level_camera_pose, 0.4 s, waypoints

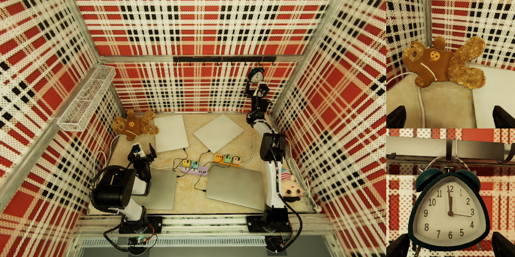R 389 574 836, 5 -48 87, 100 -2 -7, 92. L -289 753 477, -30 5 95, 95 -7 31, 93. Camera 890, 0 77 63, 100 0 0
R597643459505452587600498493092 L428688369470505595595493531093

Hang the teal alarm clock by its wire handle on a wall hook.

R596641442505463593600497493093
